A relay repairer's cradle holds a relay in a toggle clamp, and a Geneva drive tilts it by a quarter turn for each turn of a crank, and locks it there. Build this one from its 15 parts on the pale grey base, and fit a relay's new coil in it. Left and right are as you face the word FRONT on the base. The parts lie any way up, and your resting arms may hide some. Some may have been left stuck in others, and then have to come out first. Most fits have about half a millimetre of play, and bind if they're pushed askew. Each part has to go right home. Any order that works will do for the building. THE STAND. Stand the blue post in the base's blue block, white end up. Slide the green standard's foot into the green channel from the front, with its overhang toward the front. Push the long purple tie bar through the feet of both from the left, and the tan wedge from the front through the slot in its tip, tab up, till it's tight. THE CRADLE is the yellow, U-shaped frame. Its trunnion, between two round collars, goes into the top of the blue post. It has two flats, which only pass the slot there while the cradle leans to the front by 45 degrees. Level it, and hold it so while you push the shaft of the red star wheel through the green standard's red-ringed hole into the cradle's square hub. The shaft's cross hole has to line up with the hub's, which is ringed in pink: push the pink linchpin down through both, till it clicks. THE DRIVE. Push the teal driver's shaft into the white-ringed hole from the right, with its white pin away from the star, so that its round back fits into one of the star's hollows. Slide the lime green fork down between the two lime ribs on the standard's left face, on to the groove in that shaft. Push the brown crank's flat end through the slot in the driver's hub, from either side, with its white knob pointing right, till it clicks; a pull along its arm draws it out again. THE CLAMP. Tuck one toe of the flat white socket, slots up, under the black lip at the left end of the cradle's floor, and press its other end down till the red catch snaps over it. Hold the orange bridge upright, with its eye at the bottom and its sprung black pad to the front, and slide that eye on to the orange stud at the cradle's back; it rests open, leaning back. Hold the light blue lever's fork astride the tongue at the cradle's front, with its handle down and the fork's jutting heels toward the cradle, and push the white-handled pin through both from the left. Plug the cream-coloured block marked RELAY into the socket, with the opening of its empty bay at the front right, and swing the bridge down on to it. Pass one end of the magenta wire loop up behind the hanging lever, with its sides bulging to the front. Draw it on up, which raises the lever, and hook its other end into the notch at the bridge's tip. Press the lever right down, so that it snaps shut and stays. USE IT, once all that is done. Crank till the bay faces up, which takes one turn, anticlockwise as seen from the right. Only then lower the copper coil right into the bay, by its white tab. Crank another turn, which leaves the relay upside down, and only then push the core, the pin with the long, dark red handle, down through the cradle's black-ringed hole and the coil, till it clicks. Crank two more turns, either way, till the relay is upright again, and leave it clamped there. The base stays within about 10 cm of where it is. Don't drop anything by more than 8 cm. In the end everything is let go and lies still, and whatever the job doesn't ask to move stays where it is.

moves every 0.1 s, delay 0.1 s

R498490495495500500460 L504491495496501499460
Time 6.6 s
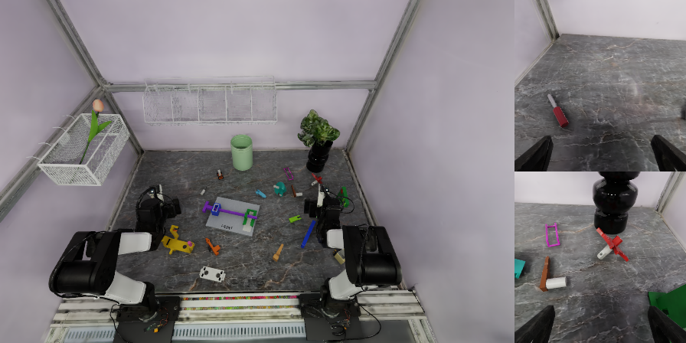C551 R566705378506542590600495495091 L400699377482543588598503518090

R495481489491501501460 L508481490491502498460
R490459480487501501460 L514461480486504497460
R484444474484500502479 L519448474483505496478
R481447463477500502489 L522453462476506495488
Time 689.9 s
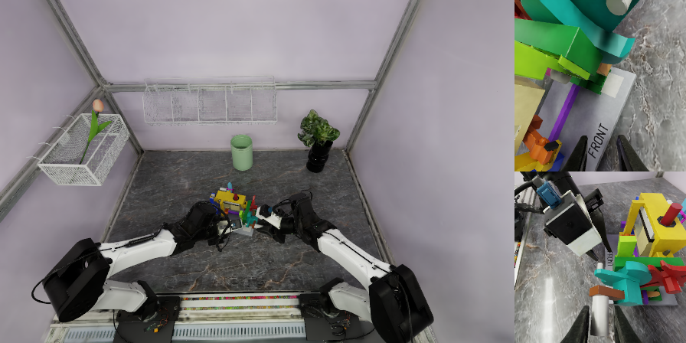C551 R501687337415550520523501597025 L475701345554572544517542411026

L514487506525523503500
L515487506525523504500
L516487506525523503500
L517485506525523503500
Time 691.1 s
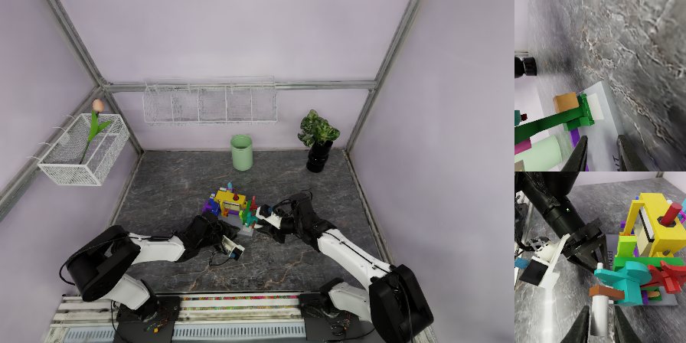C551 R501687337415550520523501597025 L482711342565563543456577454026

L524483507514515497500
L524479508510511495500
L524479510508509494500
L523479510507508493500
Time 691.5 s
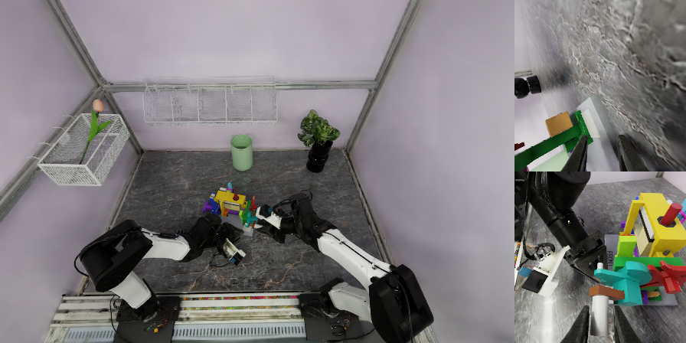C551 R501687337415550520523501597025 L486714341567563539447578466026

L522480510506507494500
L521481509505507494500
L521480509505507494500
L517480508504505494500
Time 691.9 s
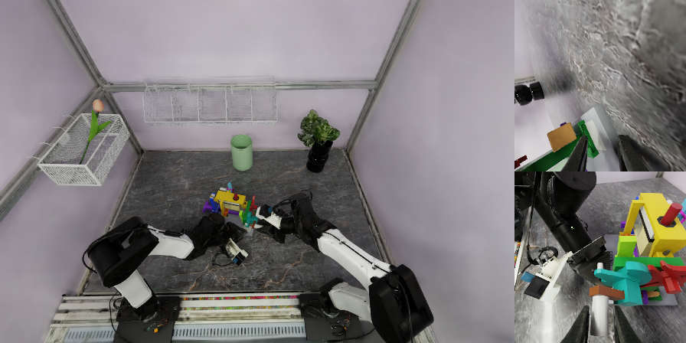C551 R501687337415550520523501597025 L489715341569562537446578469026

L515480508504504494500
L513478509504503493500
L513479509504503493500
L512479509504503493500
L512479509504503494500
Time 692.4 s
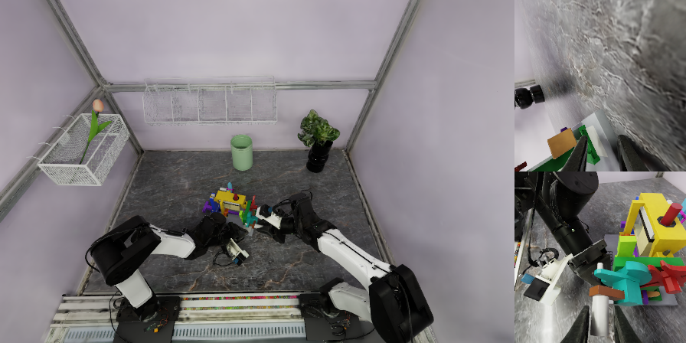C551 R501687337415550520523501597025 L490715341569562536445578470026

L511480509504502494500
L509482509504501495500
L506485509504500496500
L501493504502499498500
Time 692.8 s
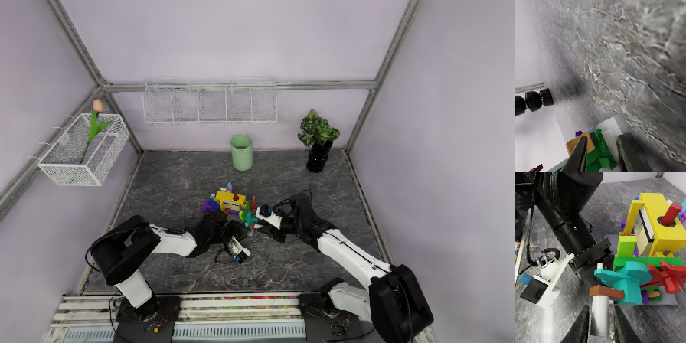C551 R501687337415550520523501597025 L493711343574558535448582474026

L496501499
L495504497
L495504497
L495504497
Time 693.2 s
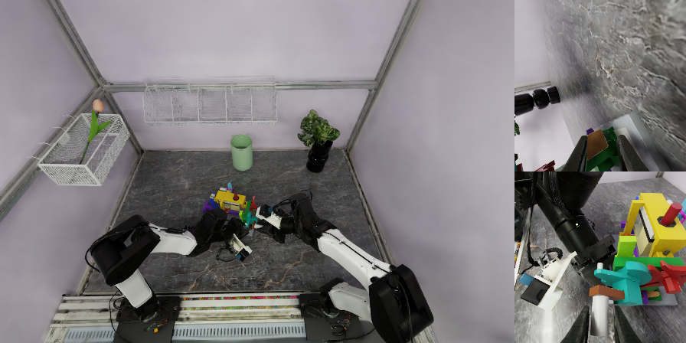C551 R501687337415550520523501597025 L494709344575556536450583476026

L496504497
L497503498
L498503498
L499502499
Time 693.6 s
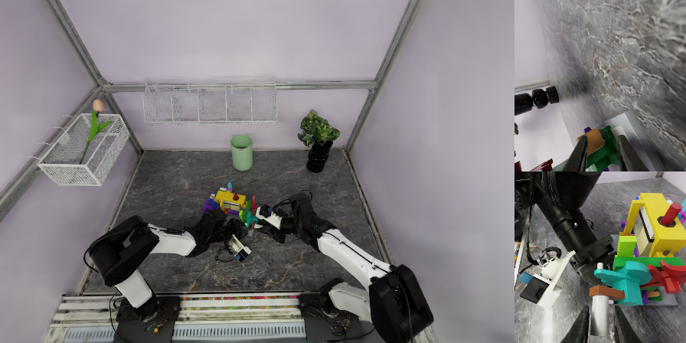C551 R501687337415550520523501597025 L493710343574556536449583475026

L499502499
hold
hold
hold
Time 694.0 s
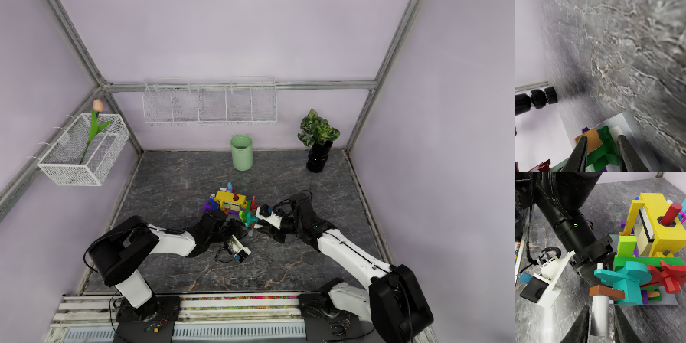C551 R501687337415550520523501597025 L493710343574557536449582474026

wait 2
R499499499499500501495 L499502502501500500495
R499498498499500501495 L497505504501500499495
R499499498499499501490 L497507505501500499490
R499499499499499501490 L498509505501501499490
R499499499499500501492 L501511503501502500491
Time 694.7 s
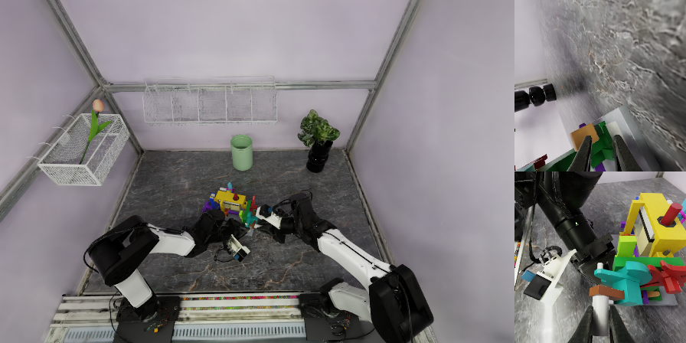C551 R501687337415550520523501597016 L492711344573557537450582473016

R499499499500500501493 L501512501500502500493
R498503498500500501495 L502513499501502500494
R498508497501500501495 L502513499501502500495
R497514496501500501505 L501514498500502501500
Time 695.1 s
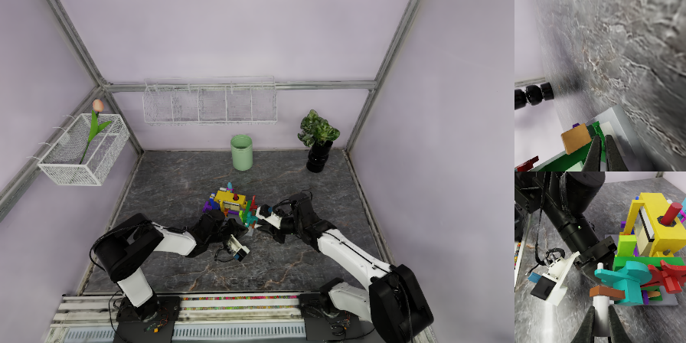C551 R501687337415550519523501597014 L491713345573557538450582473002

R498519497 L500513498499502501500
R499520502 L499512497499502502500
R500521506 L498513496498502503500
R501520510 L498514495498502503500
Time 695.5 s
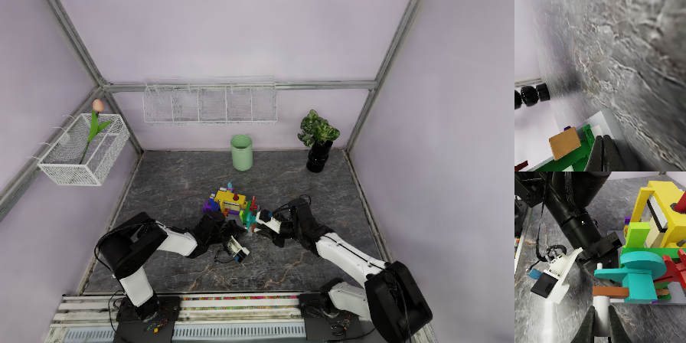C551 R500693335415549519522501597014 L491716344572558537449581472000

R502517513502500501500 L497515495497502504500
R503514515503499502500 L497514495497502504500
R504511518503499502500 L498514495497502504500
R505506521504499501500 L498514495497502504500
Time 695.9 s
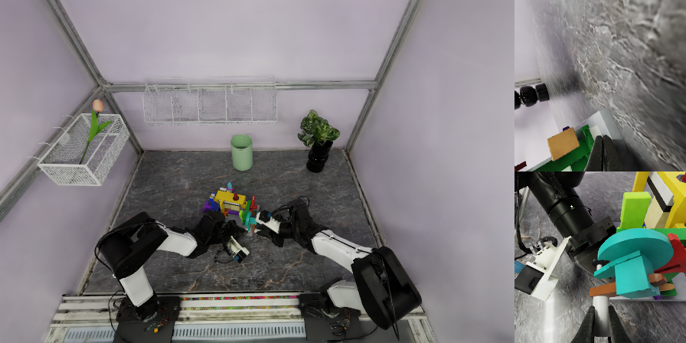C551 R501699338415550518523503597014 L491716344572558537449581472000

R505501524504499501500 L498514495497502504500
R505497525503499500500 L497514495497502504500
R506496524 L497514495497502504500
R506491521501499500500 L497514496497501503500
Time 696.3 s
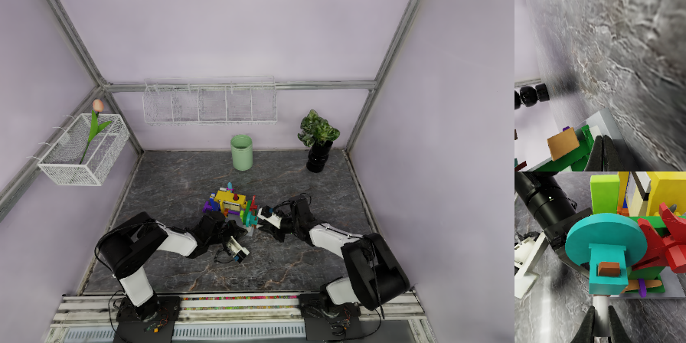C551 R503701344416550519523503597014 L491716344572558537449581472000

R505488518 L498513496497501503500
R504484515 L497513495497501504500
R503482511500497501500 L496512495497500504500
R501482507499497502500 L495512495497500504500
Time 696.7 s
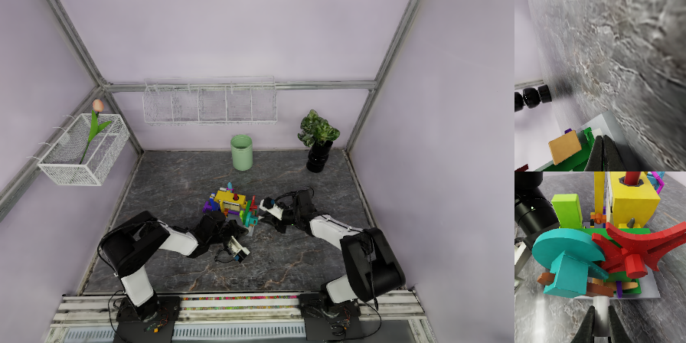C551 R504697351416550521525501597014 L491716345573557537449582474000

R500483503499498503500 L495511495496499504500
R500483500499498503500 L494511495496499504500
R499481499499498503500 L494511495496499504500
R498477496499497503500 L494512495496499504500
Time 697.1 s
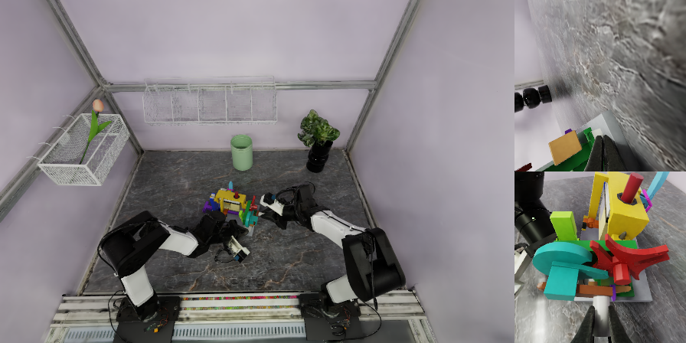C551 R505694353416550520524502597014 L492716345573557536449582474000

R496475493500497503500 L494512495496499504500
R496476492500497502500 L495511495496499504500
R498480492500498501500 L495511495496499504500
R498484491 L494511495496499504500
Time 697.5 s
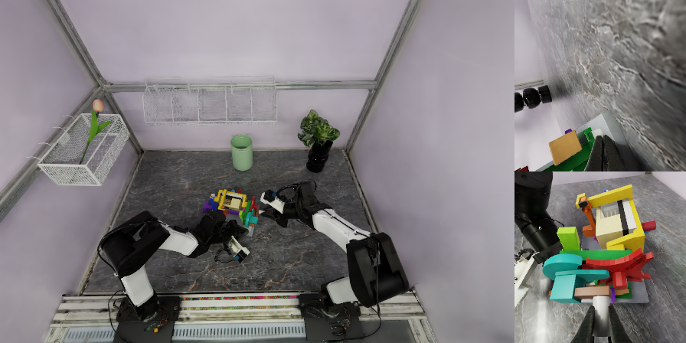C551 R505689352415549520524502597014 L492716345573557536449582474000

R499487491500500499500 L494511495497499503500
R498487489 L494511495497499503500
R497488488 L494511495496499503500
R498493487 L494511495496499503500
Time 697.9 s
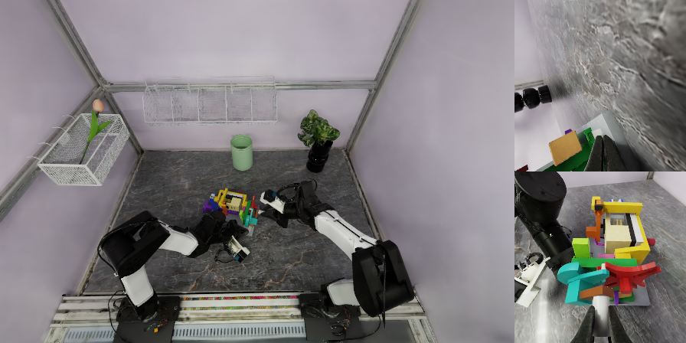C551 R504685350415549520523501597014 L492716345573557536449582474000

R498496487498501499500 L494511495497499503500
R497499483 L495511494497499503500
R496500480 L494511494496499503500
R495502480 L494511495497499503500
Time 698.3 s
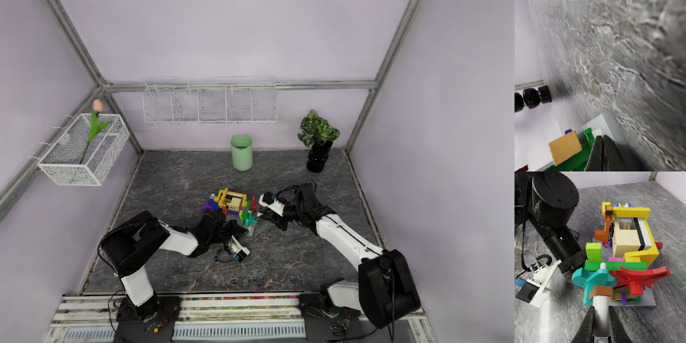C551 R503683346415549519523501597014 L492716345573557536449582474000

R495504482501501500500 L494511495497499503500
R495507486 L494511495497499503500
R496507489 L494511495496499504500
R497506493 L494511495496499504500
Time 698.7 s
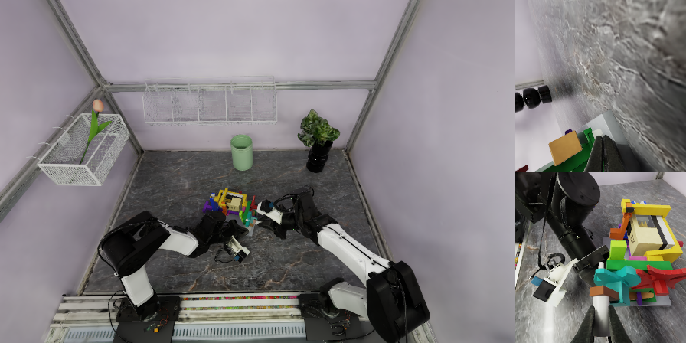C551 R501685339415550518522502598014 L492716345573557536449582474000

R498502498502502501500 L494511495496499504500
R498503499 L494511495496499504500
R498504498 L494511495497499503500
R498506497 L494511495496499503500
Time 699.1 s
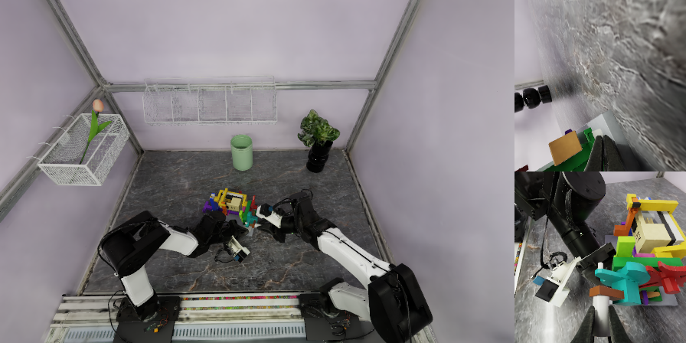C551 R501687337415549519523502597014 L492716345573557536449582474000

R498506497 L494511495496499503500
R498504499 L494511495496500503500
R499502500 L495511494496500503500
L495511495497499503500
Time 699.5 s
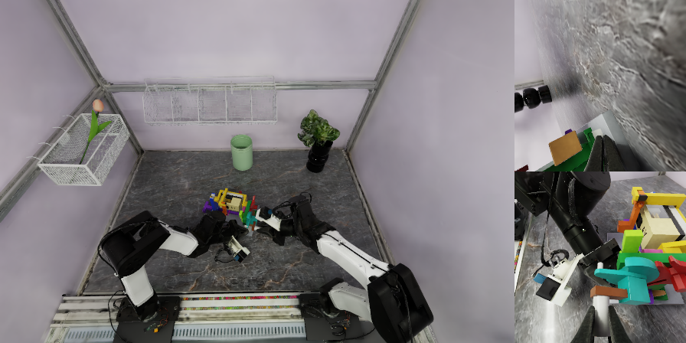C551 R501689336415549519523502597014 L492716345573557536449582474000

L495511495497499503500
L494511495497499503500
L494511495496499503500
L494511495496500503500
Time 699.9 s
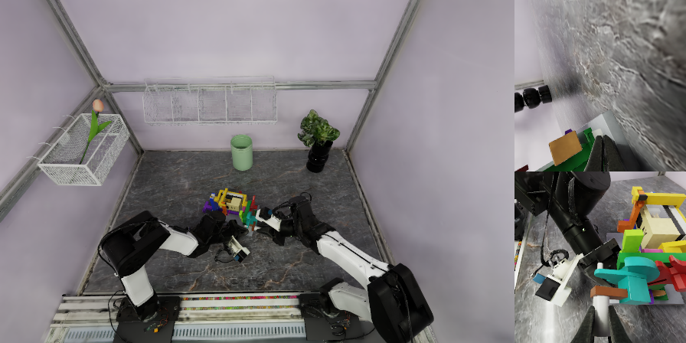C551 R500689336415549519523502597014 L492716345573557536449582474000

L494511495496500503500
L495511495496499504500
L495511495496499504500
L495511495496499504500
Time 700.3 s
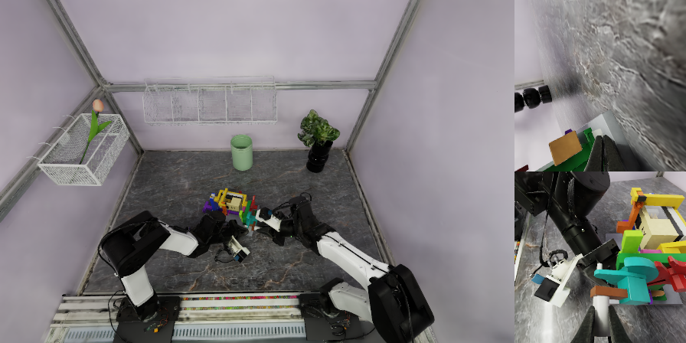C551 R500689336415549520523501597014 L492716345573557536449582474000

L494511495496499503500
L494511495496499503500
L494511495496499503500
R499504499500499500500 L494511495496500503500
R499508499501498499500 L495511495496500503500
R499514501 L495511495496500504500
R500519503501499500500 L494511495496499504500
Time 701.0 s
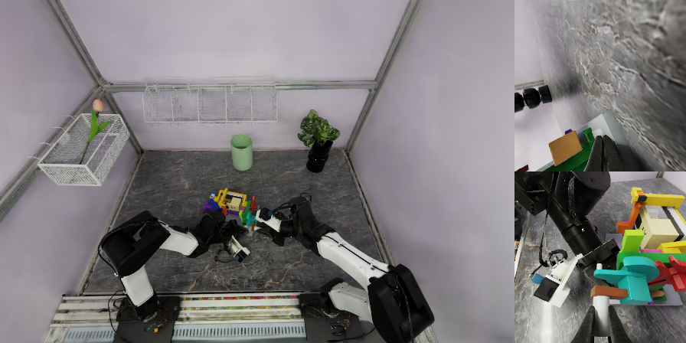C551 R500690336415549520523500597014 L492716345573557536449582474000

R501522506 L494511495496499504500
R502520510 L495511495496499504500
R503516515 L495511494496500503500
R503514517 L494511494496500503500
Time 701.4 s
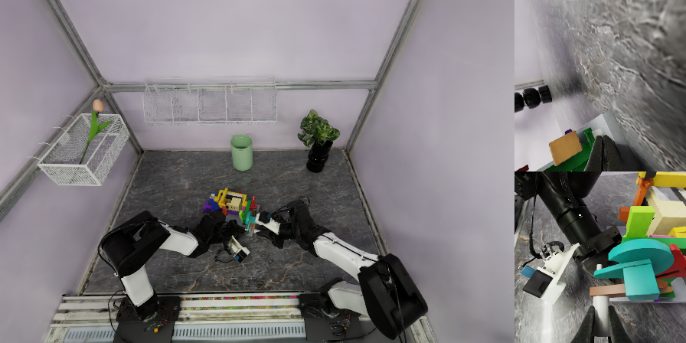C551 R500697336415550519523501597014 L492716345573557536449582474000

R503508520 L494511495496499503500
R503504522502498501500 L495511495496499504500
R504499524502498501500 L495511495496499504500
R505496526 L494511495496499503500
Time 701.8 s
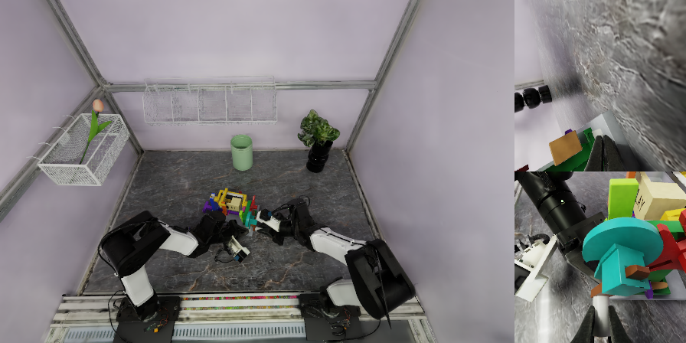C551 R502701342416550520524501597014 L492716345573557536449582474000

R505493523500498501500 L494511495496499503500
R505490519498497501500 L494511495496500503500
R504487515498497501500 L495511494496500503500
R504485513498497501500 L495511494496500504500
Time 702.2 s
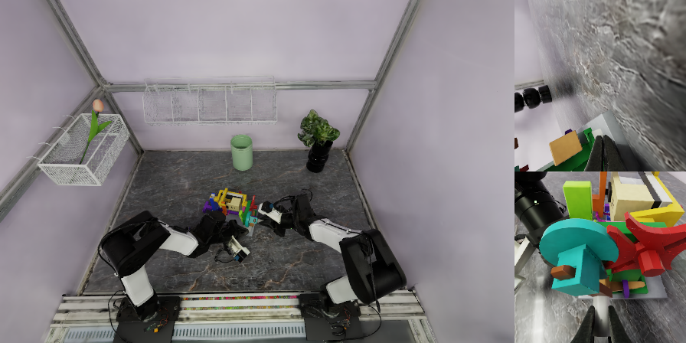C551 R504700349416550522525500597014 L492716345573557536449582474000

R502485509498497502500 L495511495496499504500
R502486506497497502500 L494511495496499504500
R501485503497498502500 L494511495496499504500
R500481503497498503500 L494511495496499503500
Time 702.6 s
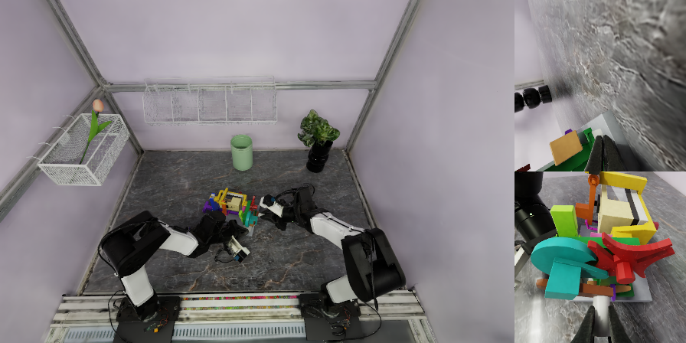C551 R504695353416550522524499597014 L492716345573557536449582474000

R499480501498498503500 L495511495496500503500
R499477499498498503500 L494511495496500503500
R498475496499497503500 L495511494496500503500
R497475494499497503500 L494511494496499504500
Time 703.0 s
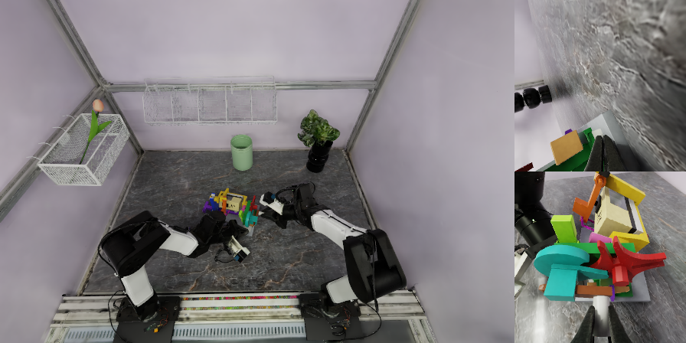C551 R505693353416550521524501597014 L492716345573557536449582474000

R497478493499497501500 L495511495496499504500
R498481493499498500500 L494511495496499504500
R498483491 L494511495496499503500
R497484489 L494511495496500503500
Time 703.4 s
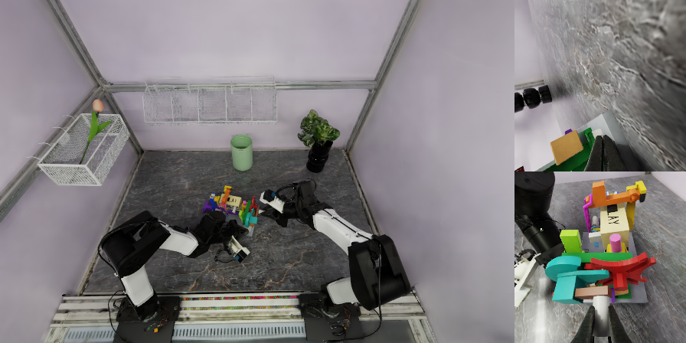C551 R505688352416550521524501597014 L492716345573557536449582474000

R497486486 L495511494496500503500
R497489485497499500500 L495511494496500504500
R497492484496500500500 L495511495496499504500
R497496484496500500500 L494511495496499504500
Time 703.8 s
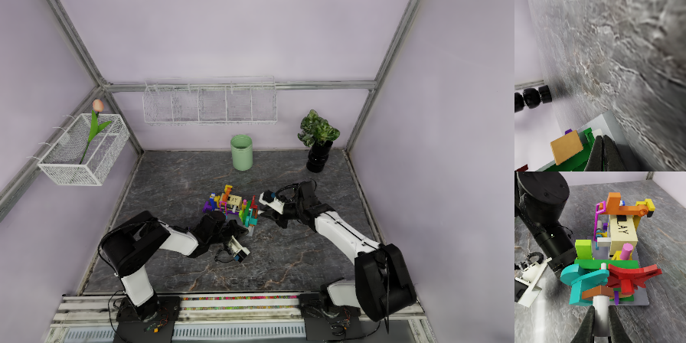C551 R504684349416550521523499597014 L492716345573557536449582474000

R496498481497500500500 L494511495496499504500
R496500479497500501500 L494511495496499503500
R495503478 L494511495496500503500
R495505482498500501500 L494511495496500503500
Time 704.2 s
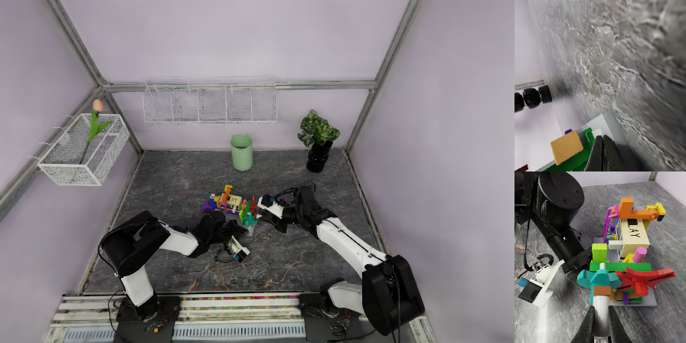C551 R503683344416550521523499597014 L492716345573557536449582474000

R496505488 L495511494496500504500
R497505492 L495511494496499504500
R497506493 L495511495496499504500
R497507492 L494511495496499504500
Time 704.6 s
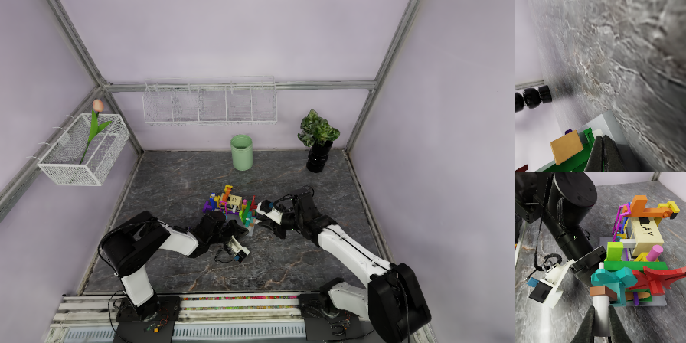C551 R502684340416549521524499597014 L492716345574557536449582474000

R497509491 L494511495496499503500
R497508493 L494511495496499503500
R498506495 L494511495496500503500
R498505497 L494511495496499503500
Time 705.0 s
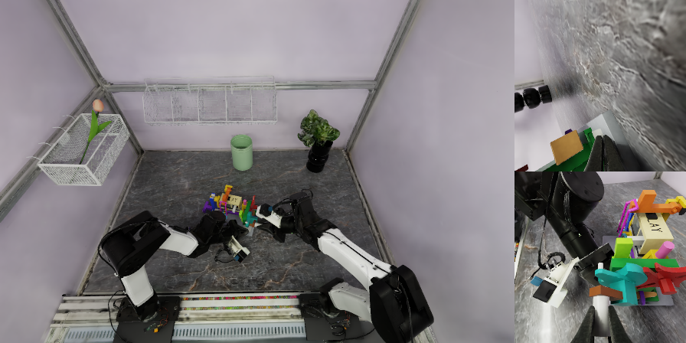C551 R501686337416550520523500597014 L492716345574557536449582474000

R499503498 L495511494496500504500
R499502499 L494511495496499504500
L494511495496499504500
L494511495496499504500
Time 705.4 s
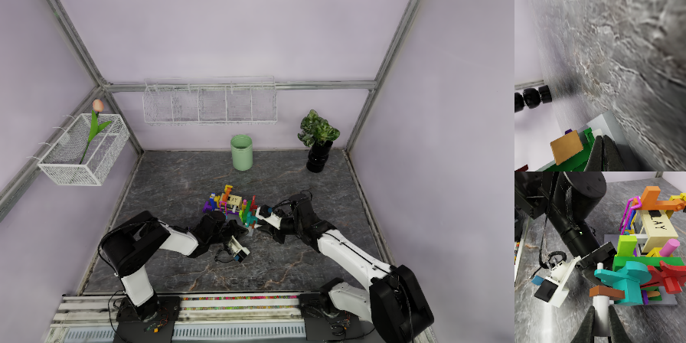C551 R501687337416550520523500597014 L492716345574557536449582474000

L495511495496500503500
L495511495496500503500
L495511494496500503500
L495511495496499504500
L494511495496499504500
L494511495496499504500
L494511495496499503500
L495511494496500503500
L495511495496500503500
R500501500500499500521 L499501494497501502500
R500501500500500500521 L503492493498502501500
R500501499499500500513 L494487490
R501501499 L484483488
